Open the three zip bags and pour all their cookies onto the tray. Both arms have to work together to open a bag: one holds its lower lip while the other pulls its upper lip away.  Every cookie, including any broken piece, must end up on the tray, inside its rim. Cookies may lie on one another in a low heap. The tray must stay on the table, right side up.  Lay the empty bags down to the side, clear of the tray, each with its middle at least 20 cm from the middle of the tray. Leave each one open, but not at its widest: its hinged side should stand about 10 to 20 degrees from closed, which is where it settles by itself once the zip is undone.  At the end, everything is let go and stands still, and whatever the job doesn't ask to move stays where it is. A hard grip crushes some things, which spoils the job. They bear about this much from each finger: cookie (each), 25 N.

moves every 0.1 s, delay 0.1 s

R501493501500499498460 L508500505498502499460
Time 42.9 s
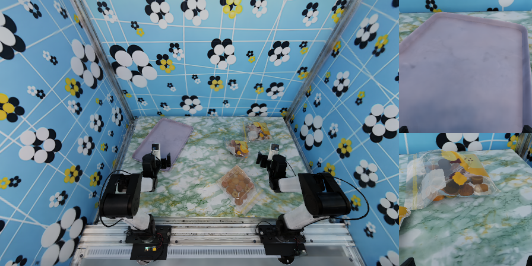C551 R597706375517538591599495484093 L442706378508540591600498492093

R502487501499498496460 L516500511496503499460
R505468500499496491460 L536498521492507498460
R506451501499493486467 L552496530489510497465
R508439495498492482477 L566498528486512497475
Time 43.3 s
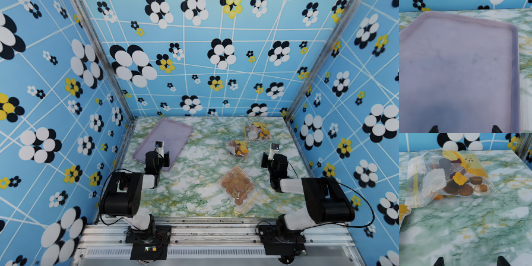C551 R597701375517538591599491486037 L450705382514543589599497486035

R508441486495490479493 L570503522482511498492
R506450472490490478500 L573508511479511499500
R505456463488489477500 L573510505478510501500
R502461453487489477500 L572510496478510503500
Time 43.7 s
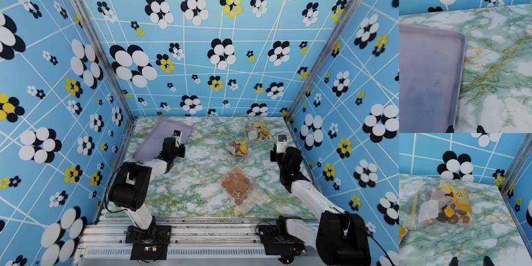C551 R600677371517531594596474492022 L476701391530552580595492470019

R500464445487489477500 L572510490479509504500
R497471438487489478500 L570510481479509505500
R495477433487489479500 L569509476480509507500
R494489441488490482500 L566509469481509508500
